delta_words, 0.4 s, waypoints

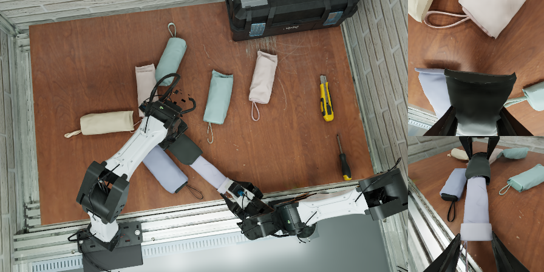R 86 1129 32, -66 54 53, 64 3 77, 52. L -101 1122 202, -1 100 -3, 71 3 71, 51. Camera 1193, 1 98 18, 100 -1 0

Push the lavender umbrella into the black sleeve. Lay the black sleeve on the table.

R left 13 up 13 away 10 tipaway 2 cw 2 tipleft 2 close 11 L right 8 up 5 near 12 tipright 1 close 10
